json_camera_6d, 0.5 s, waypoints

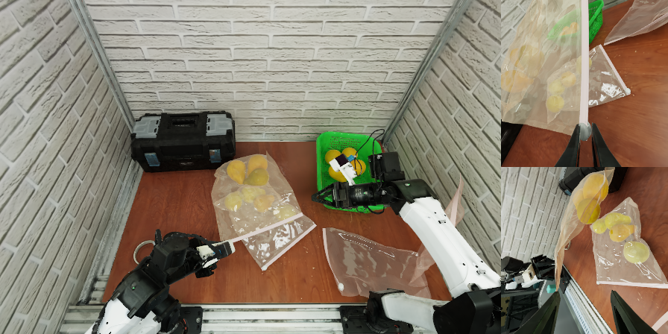R 199 89 729, -83 15 54, 56 16 82, 59. L -82 225 729, 66 -13 74, 36 92 -16, 12. Camera 883, 0 -63 -78
{"right": {"position": [0.199, 0.089, 0.729], "rotation": [-0.035, -0.977, 0.211, 0.556, 0.156, 0.817], "gripper": 0.059}, "left": {"position": [-0.082, 0.225, 0.729], "rotation": [0.661, -0.370, -0.653, 0.360, 0.920, -0.157], "gripper": 0.012}}

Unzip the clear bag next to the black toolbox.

{"right": {"position": [0.238, 0.137, 0.753], "rotation": [-0.383, -0.911, 0.152, 0.716, -0.189, 0.672], "gripper": 0.059}, "left": {"position": [-0.104, 0.251, 0.728], "rotation": [0.723, -0.517, -0.458, 0.520, 0.844, -0.131], "gripper": 0.000}}
